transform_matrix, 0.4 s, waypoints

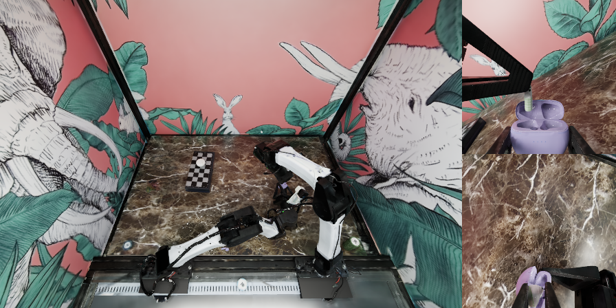R 347 -206 145, 18 -54 -82, -93 -36 4, 14. L 324 -196 88, 100 1 6, 5 -83 -56, 49. Camera -121 62 880, 63 -1 -77, -1 -100 1
right matrix: 0.315 -0.932 0.178 0.347 -0.759 -0.360 -0.543 -0.206 0.570 0.036 -0.821 0.145; gripper: 0.014
left matrix: -0.041 0.045 0.998 0.324 -0.559 -0.829 0.014 -0.196 0.828 -0.558 0.059 0.088; gripper: 0.049

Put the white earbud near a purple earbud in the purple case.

right matrix: 0.331 -0.928 0.173 0.343 -0.753 -0.370 -0.544 -0.200 0.569 0.050 -0.821 0.132; gripper: 0.010
left matrix: -0.041 0.045 0.998 0.325 -0.561 -0.828 0.014 -0.196 0.827 -0.560 0.059 0.088; gripper: 0.007
